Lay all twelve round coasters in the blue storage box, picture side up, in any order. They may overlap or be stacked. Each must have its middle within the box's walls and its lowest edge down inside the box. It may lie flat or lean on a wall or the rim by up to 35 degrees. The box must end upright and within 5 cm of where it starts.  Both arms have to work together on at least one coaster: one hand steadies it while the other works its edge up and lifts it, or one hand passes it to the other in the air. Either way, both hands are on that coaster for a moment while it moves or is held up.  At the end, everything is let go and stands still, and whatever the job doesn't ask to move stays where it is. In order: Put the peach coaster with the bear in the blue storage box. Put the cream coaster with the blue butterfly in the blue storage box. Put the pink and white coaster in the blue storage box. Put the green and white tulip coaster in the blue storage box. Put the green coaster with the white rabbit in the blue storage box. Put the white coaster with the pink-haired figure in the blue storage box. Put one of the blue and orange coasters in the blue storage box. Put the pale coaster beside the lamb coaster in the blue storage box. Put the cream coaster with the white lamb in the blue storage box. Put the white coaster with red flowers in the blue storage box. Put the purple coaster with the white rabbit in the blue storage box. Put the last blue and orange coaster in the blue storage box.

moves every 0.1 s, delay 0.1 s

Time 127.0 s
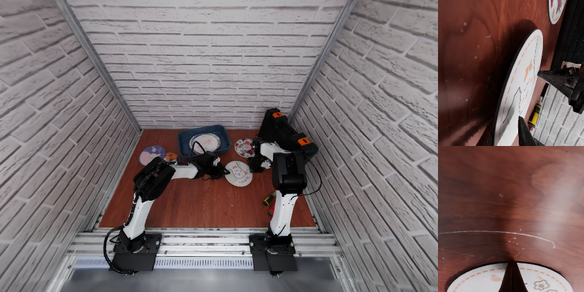C551 R556700357490599497515499401000 L518696351581558514556418513025

R501503501 L507474504505501494500
R501504500 L505487502503501497500
R501504499 L503499500
R501504499 L501502500
R501504499 L501503500
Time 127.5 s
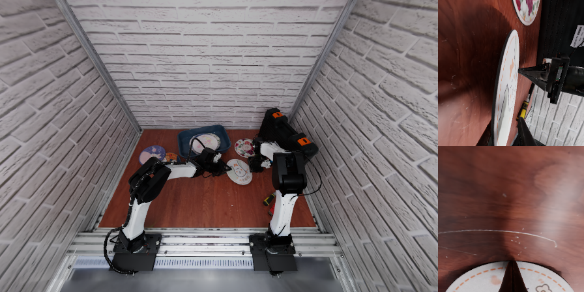C551 R556700357490599498515499401000 L520687352584552516551414508025

R501504499 L501502500
R501504499 L501502500
R501504499 L501502500
R501504499 L501503500
R501504499 L500503500
R501504499 L500504499
R501504499 L499505499
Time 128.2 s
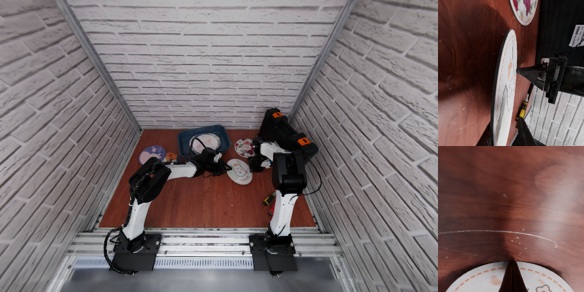C551 R556700357490599498515499401000 L520687352584551516551414507025

R501504499 L499505499
R501501498 L501499500499499499475
R502499498 L503493501499499498475
R505494496 L504490501500499496489
R508488494 L501496499498499498500
R518478490 L497494498
